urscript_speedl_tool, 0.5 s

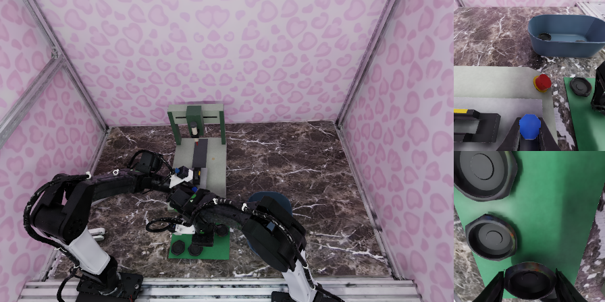R -101 862 312, -1 100 1, 6 -1 100, 51. L -149 802 457, 88 48 0, 1 0 -100, 19. Camera 898, -3 78 62, 100 3 0

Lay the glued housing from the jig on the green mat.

speedl(in_tool([0.002, 0.001, 0.023, 0.00, 0.00, 0.00]), a=5) # right
rq_move(152) # right
speedl(in_tool([0.000, 0.000, 0.000, 0.00, 0.00, 0.00]), a=5) # left
rq_move(217) # left
